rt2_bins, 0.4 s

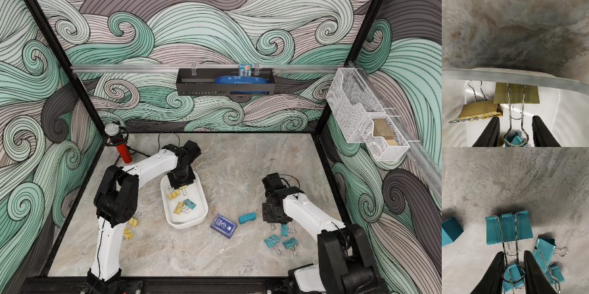R 241 -262 52, 19 -8 -98, -5 -100 7, 19. L 391 109 49, 14 9 -99, 41 -91 -2, 37. Camera -134 -60 893, 66 0 -75, 0 -100 0

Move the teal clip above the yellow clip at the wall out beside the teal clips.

0 128 128 128 128 128 128 255 128 128 128 128 128 128 153
